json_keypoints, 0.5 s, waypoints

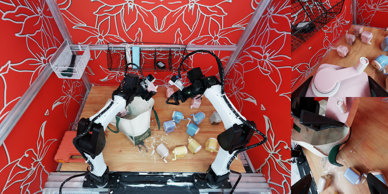R 366 -85 284, 15 69 -70, 74 -55 -38, 91. L 459 34 280, 61 -68 -42, -79 -57 -22, 83. Camera -135 67 880, 65 0 -76, 0 -100 0
{"right": {"points": [347.4, -167.8, 368.1, 324.9, -54.1, 304.6, 406.9, -115.3, 262.5]}, "left": {"points": [386.4, 115.3, 330.4, 418.4, 4.7, 268.8, 499.8, 63.5, 291.4]}}

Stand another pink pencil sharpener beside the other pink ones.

{"right": {"points": [376.0, -184.3, 381.2, 351.1, -62.5, 336.0, 441.6, -110.7, 293.0]}, "left": {"points": [398.1, 117.6, 341.7, 425.9, 1.8, 307.4, 474.9, 20.3, 341.2]}}
